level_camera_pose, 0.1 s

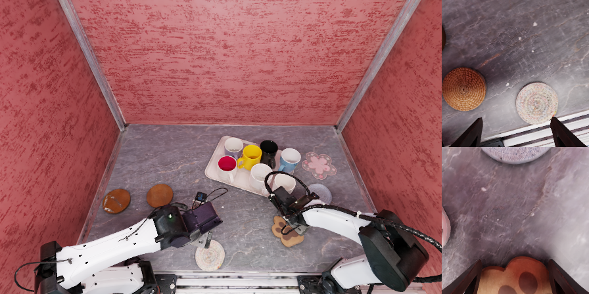R 298 864 349, 31 90 32, 66 4 -75, 74. L -73 742 257, 10 93 35, 96 0 -27, 75. Camera 883, 1 77 63, 100 -1 0
R574716337531590532566504425074 L482685314510593535596500473075

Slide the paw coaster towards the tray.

R561718330526592528574500432075
